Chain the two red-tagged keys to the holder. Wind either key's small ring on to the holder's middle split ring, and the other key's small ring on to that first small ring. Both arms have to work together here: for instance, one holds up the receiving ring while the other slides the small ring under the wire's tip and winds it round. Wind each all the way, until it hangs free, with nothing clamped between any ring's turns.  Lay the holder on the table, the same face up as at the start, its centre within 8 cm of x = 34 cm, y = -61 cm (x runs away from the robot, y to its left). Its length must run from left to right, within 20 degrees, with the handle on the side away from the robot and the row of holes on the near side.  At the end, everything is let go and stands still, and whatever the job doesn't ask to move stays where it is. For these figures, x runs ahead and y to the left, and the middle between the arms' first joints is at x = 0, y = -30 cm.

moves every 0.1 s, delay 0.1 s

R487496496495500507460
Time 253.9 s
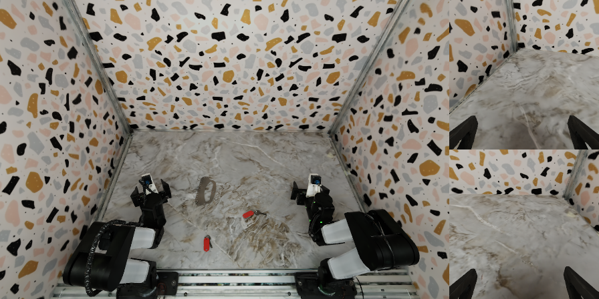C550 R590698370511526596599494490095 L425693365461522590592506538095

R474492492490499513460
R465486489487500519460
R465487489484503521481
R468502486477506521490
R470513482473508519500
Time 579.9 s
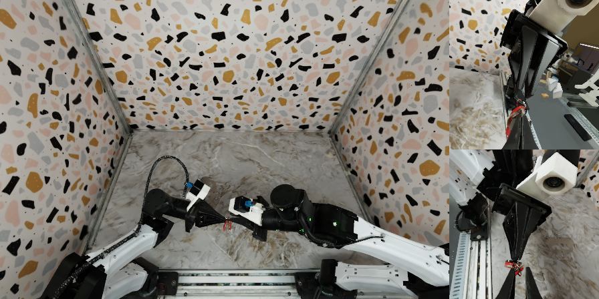C550 R506648311417551524520487597012 L502653311596495471471464411002

R505509499500501495500
R504506499500500497500
R502503499
hold
hold
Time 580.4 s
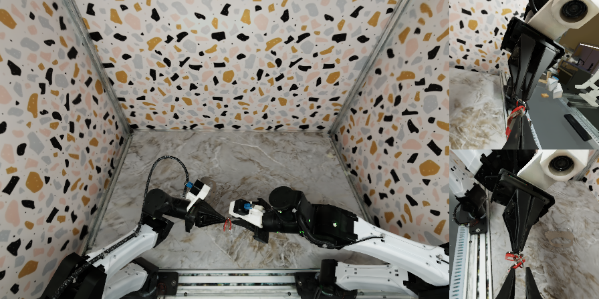C550 R507651310420555524520486597012 L502653311596494472471464411002

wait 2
R501500500497495505500
R502501500495489509500
R502502500492484512500
R499500497492480515500
R494497492491477517500
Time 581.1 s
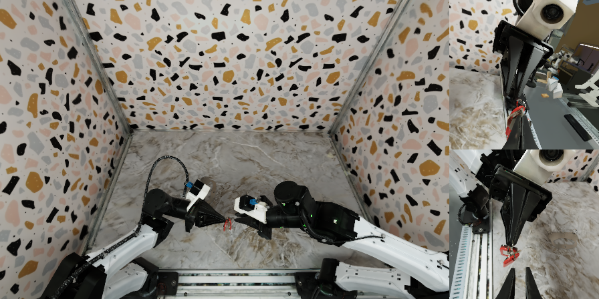C550 R510653313415550516515494599012 L502653311596494472472464411002

R493496490492475518500
R493494489492474518500
R493496490492474518500
R493499490491474517500
R495500489491475517500
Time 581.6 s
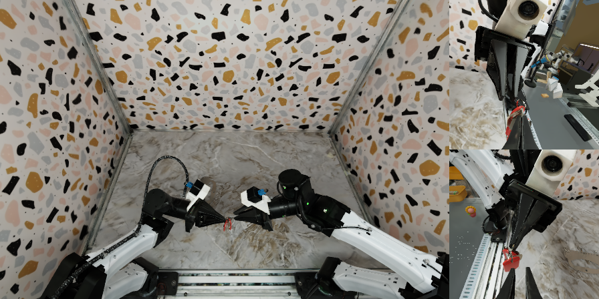C550 R508653313406533491492505600012 L502653311596494472472464411002

R496498489491475518500
R497497489491475518500
R499496491493481513500
R501496492495487508500
R503496492497492505500
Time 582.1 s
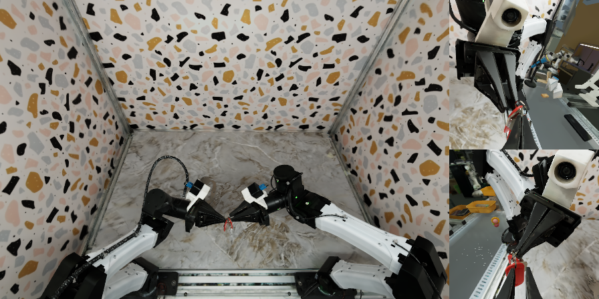C550 R506653312406517469471509595012 L502653311596494472472464411002

R503500494497495502500
R503504496496496500500
R503506497495497499500
R502506499496498499500
R501506500496499498500
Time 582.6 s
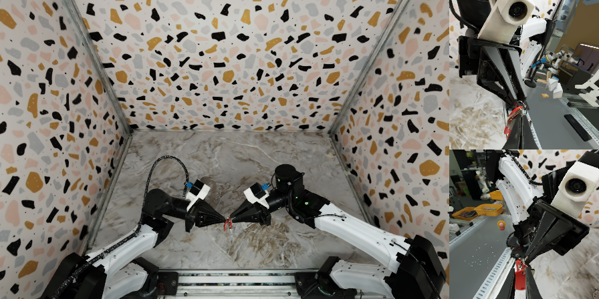C550 R506651311407512464465508593012 L502653311596494472472464411002

R500504501
R500502501
hold
hold
hold
R499501501
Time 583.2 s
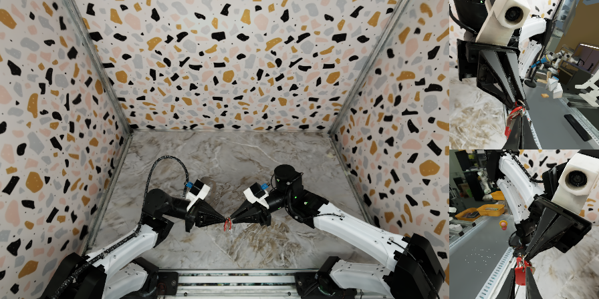C550 R507652311408512463464510593012 L502653311596494472472464411002

R498502501
R497502502
R496501501
R497499501
R498498500
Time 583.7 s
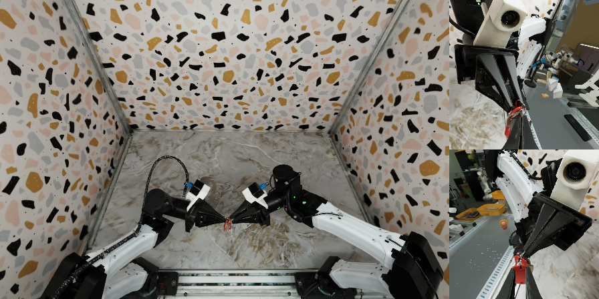C550 R506654311408513463464513593012 L502653311596494472472464411002

R498497500
R498497500
R498497500
R498497501
R498497501
R499498501
R499498501
R499498501
